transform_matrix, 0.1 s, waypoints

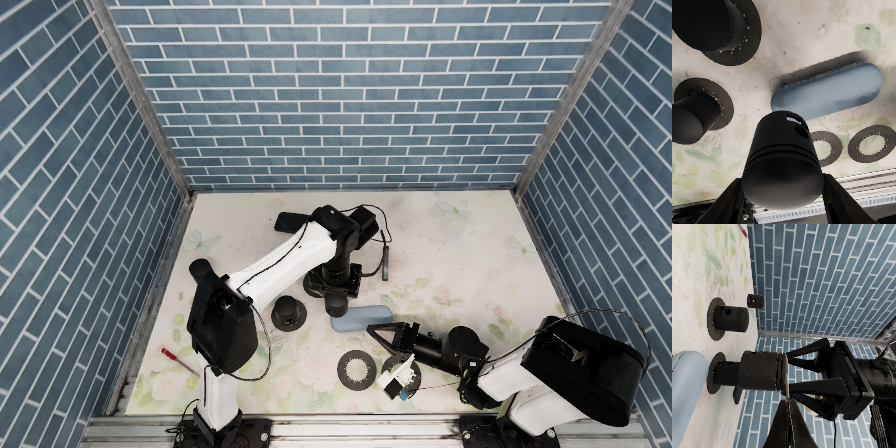R 179 -21 152, 39 92 -2, -11 6 99, 2. L 264 59 164, 1 0 -100, -21 -98 0, 56. Camera -130 62 889, 64 0 -77, -1 -100 0
right matrix: -0.916 -0.106 0.388 0.179 0.383 0.063 0.922 -0.021 -0.122 0.992 -0.017 0.152; gripper: 0.002
left matrix: 0.978 -0.209 0.011 0.264 -0.209 -0.978 -0.003 0.059 0.011 0.001 -1.000 0.164; gripper: 0.056

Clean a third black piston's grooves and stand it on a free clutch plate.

right matrix: -0.601 -0.108 0.792 0.210 0.774 0.167 0.611 -0.009 -0.199 0.980 -0.017 0.149; gripper: 0.000
left matrix: 0.756 -0.654 -0.016 0.297 -0.654 -0.756 0.008 0.065 -0.017 0.004 -1.000 0.166; gripper: 0.015
